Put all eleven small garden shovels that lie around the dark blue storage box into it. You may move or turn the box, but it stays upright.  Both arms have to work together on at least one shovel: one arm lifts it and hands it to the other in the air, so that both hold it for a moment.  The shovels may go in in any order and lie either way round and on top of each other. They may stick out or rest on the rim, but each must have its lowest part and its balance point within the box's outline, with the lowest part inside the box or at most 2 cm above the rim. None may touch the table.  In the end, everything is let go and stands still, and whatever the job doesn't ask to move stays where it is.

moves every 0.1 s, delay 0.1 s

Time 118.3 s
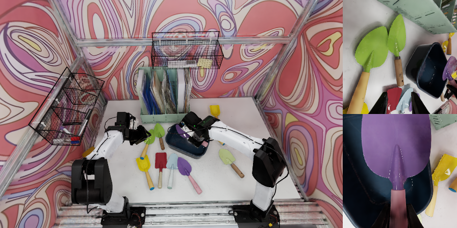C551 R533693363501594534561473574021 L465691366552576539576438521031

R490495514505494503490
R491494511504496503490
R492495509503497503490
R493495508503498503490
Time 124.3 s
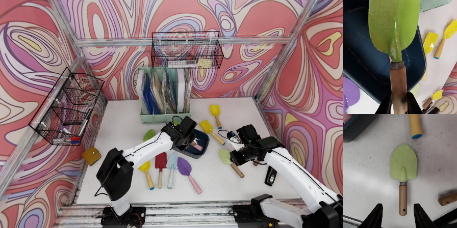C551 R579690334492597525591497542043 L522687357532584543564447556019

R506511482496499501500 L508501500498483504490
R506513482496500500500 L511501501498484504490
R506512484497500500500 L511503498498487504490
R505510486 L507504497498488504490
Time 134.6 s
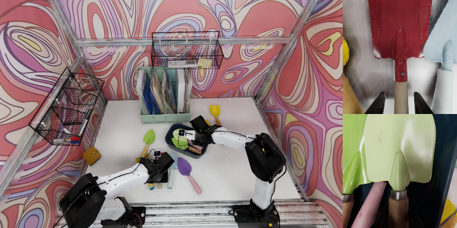C551 R532710375483588545520459589022 L483715319507597522600492504038

R503505504503501499511 L506503506501500498467
R504504503502501499509 L504502504500500499484
R505506501 L502502503500500499490
R506500497500502497500 L497495501499500500490
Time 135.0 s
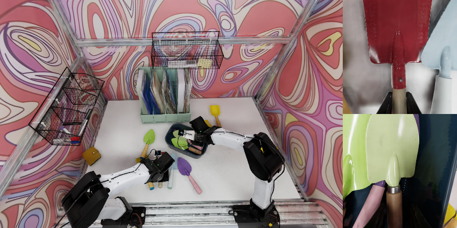C551 R531710377482587547520457588033 L484716320509597524599490504017

R505494495500502497500 L492489500499500500490
R504478489500502497500 L489472499
R503461485 L488456498
R506445487500505499500 L495445499499500499490
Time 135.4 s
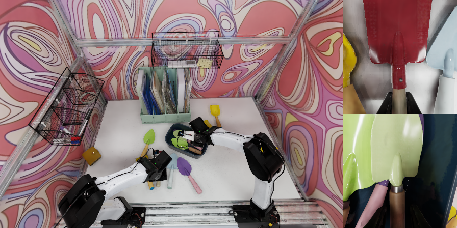C551 R531710375484588546519457589033 L481713321508597525599490505017

R510435492501509500500 L500443498498499499490
R521448492499517500500 L502449496495496501490
R530466487496522499500 L502454495494493501490
R530486484494520498500 L500468494494493502490
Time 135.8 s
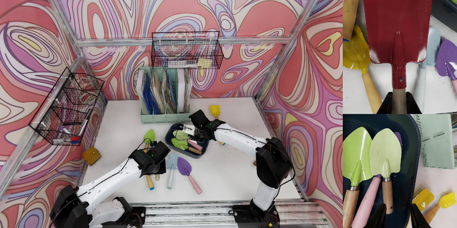C551 R531693374484586549526456586033 L482695324511595528599487507017

R536493483493522498504 L503479497494492502490
R540492484495525500500 L507487499494491502490
R544490484496528501506 L514490505495489501490
R549490483496531501500 L518492509497488499490
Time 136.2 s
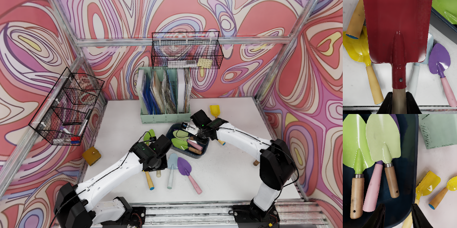C551 R537692370493589544541462583037 L483688325508597524598488514017

R551494481495532501500 L518495511498487499490
R551498480495532501500 L518496512499487499490
R551499478495531501500 L519495513499487499490
R550498478496531501500 L520495514500487499490
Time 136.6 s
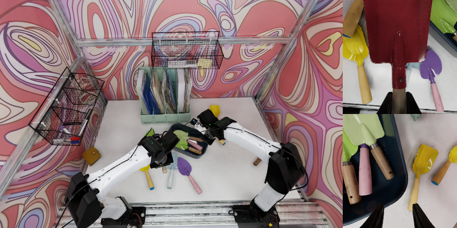C551 R549691367502591541563467570040 L488688329506597523596488525017

R549497479496531502500 L520495515500487499490
R548496478496531502500 L520496514500487500490
R548497478496531502500 L520496514500487500490
R547498477496531502500 L520496514500487500490
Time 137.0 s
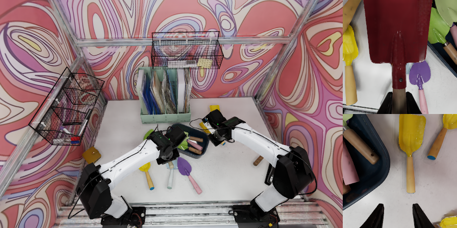C551 R561690363509593536581473551040 L495687334504597523593487536017

R546498476497531502500 L518497513499486500490
R546498475497530502500 L518497513499486500490
R545498475497530503500 L518498512499487500490
R544498475497530503500 L518498511499487500490
